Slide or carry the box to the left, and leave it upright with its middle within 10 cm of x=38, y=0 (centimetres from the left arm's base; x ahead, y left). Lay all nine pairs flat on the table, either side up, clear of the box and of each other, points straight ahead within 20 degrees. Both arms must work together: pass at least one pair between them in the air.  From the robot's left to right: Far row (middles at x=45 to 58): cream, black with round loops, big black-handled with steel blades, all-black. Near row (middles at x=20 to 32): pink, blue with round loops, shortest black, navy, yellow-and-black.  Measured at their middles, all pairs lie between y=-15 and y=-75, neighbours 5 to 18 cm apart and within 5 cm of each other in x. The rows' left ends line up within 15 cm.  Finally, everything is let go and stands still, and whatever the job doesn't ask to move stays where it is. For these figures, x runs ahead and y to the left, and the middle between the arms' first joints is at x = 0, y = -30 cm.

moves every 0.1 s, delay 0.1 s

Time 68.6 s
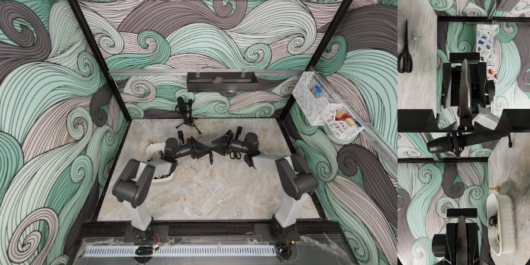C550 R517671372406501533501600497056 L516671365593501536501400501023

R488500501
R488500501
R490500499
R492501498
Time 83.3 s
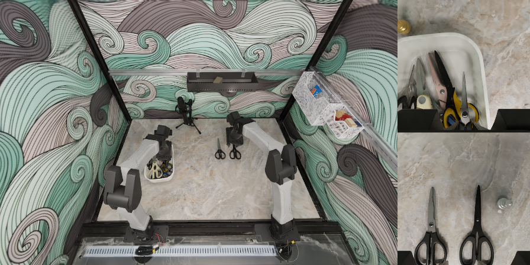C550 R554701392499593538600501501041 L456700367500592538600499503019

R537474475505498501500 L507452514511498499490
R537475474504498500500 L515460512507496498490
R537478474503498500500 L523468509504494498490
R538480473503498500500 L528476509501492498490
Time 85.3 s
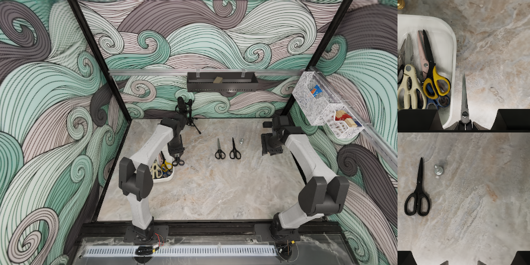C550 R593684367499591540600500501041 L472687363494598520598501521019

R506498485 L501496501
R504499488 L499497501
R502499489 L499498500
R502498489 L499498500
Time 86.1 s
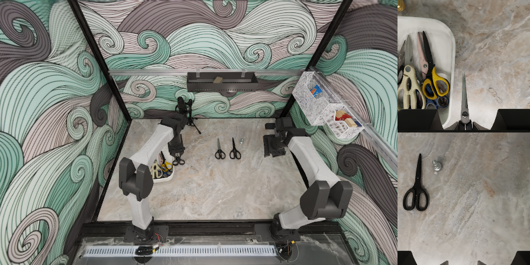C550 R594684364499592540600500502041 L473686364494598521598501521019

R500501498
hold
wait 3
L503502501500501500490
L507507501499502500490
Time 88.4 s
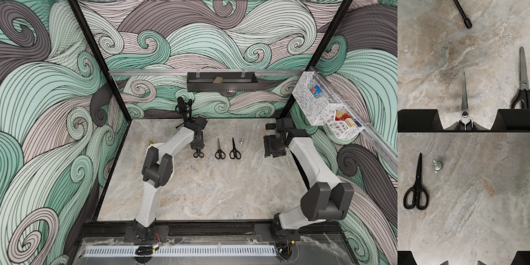C550 R594683363499592540600500502041 L501705389508591541600491502019

L520536521502504500490
L515538514500503501490
L511538511499502501490
L508532509499502501490
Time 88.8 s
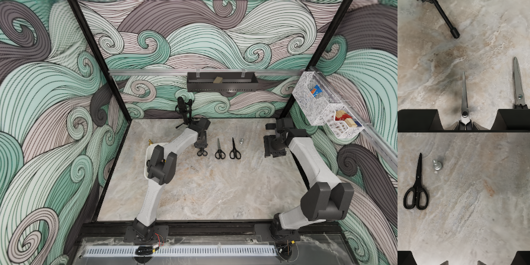C550 R594683363499592540600500502041 L506711396511588546599488499019

L506528505499501501490
L504524501
L502523499497501502490
L500524496496502503490
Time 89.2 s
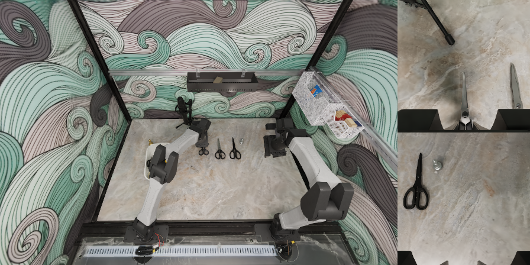C550 R594683363499592540600500502041 L508713399513586549599486499019

L500524496496502503490
L500524496496501503518
L500524496496501503518
L499522496496501503517
L499516497497501502500
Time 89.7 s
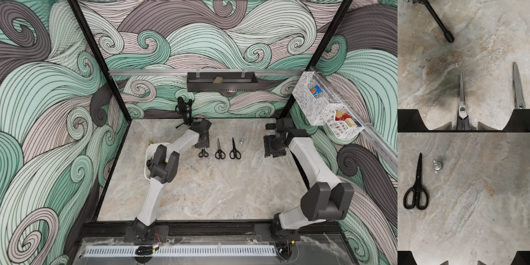C550 R594683363499592540600500502041 L508716398512587548599487499037

L499508498
hold
hold
hold
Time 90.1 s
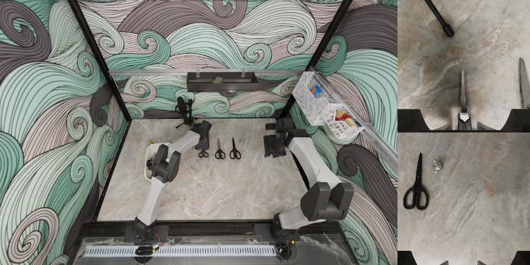C550 R594683363499592540600500502041 L508718398511588546599488498036

L500497500
L501495501501500500500
L503484505503500499500
L505474509504500497500
L505459511506500497500
L505448512507500496500
L493453500503500498513
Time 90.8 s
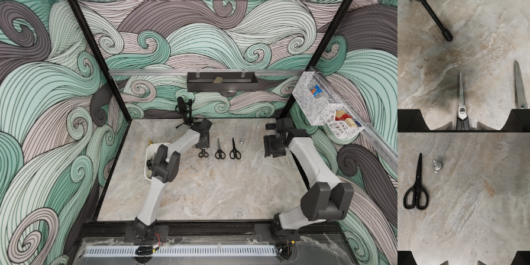C550 R594683363499592540600500502041 L509714399511588547599488498036

L482459488500500500513
L474461480499500501505
L469460477500500499500
L463463477500499499500
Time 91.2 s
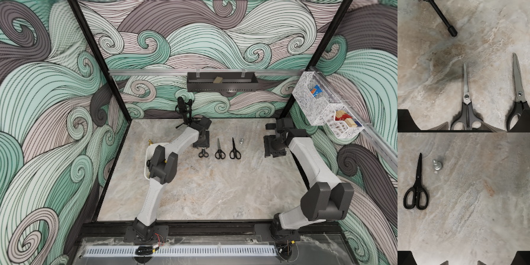C550 R594683363499592540600500502041 L505709393509590543600491497048

L460467476
L470474482
L472473483502500497500
L471471484504501495500
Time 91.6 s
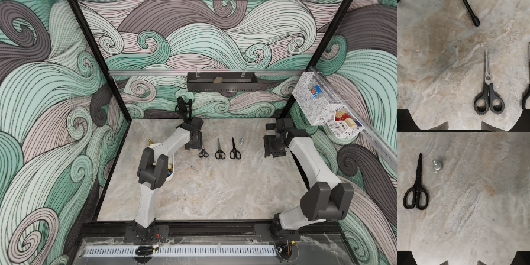C550 R594683363499592540600500502041 L494703386506591542600494498047

L470471484504500495500
L466468485505499495500
L465470484505498496500
L469475484503499497500
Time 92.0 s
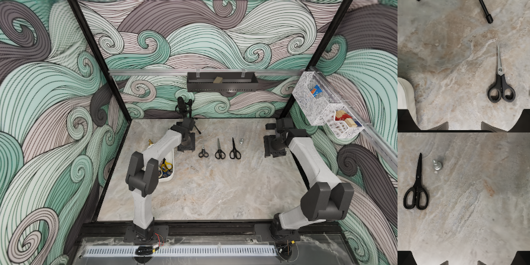C550 R594683363499592540600500502041 L484699381507590543600493499047

L468478483503497497500
L466481480501496498500
L466483480501496499500
L465483480501495499500
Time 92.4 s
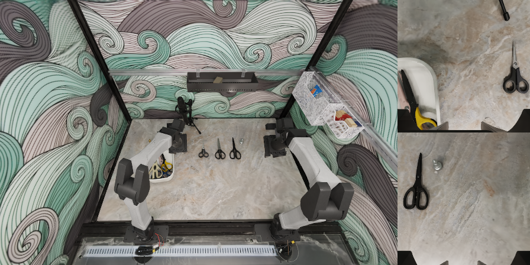C550 R594683363499592540600500502041 L473695376505590544600493503047

L464484476500495500500
L464486475499495500500
L463486475499495500500
L462487475499495500500
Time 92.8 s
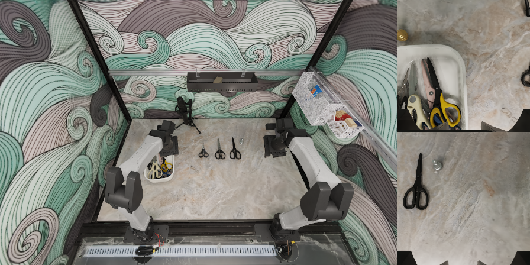C550 R594683363499592540600500502041 L462693369500591542599495510047

L463488475499495501500
L468489475498496500500
L473490476498497500500
L477491479498497500500
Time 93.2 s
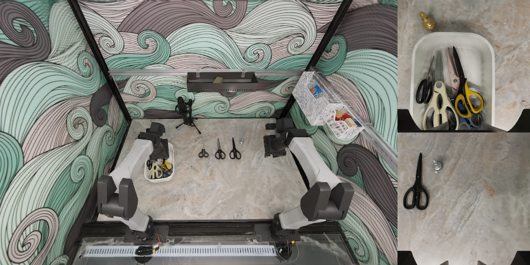C550 R594683363499592540600500502041 L450692362495592538599499516047

L482491481
L485492484500498499500
L489492486
L491493488500499499500
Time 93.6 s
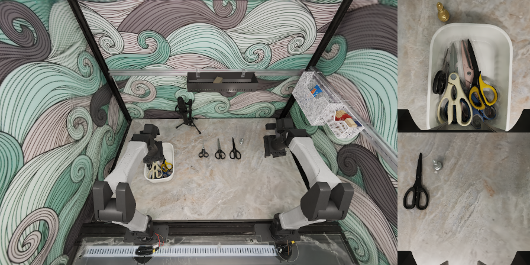C550 R594683363499592540600500502041 L444691358493593535598501518047

L493493488
L493493488500498499500
L492493487
L492493487500498499500
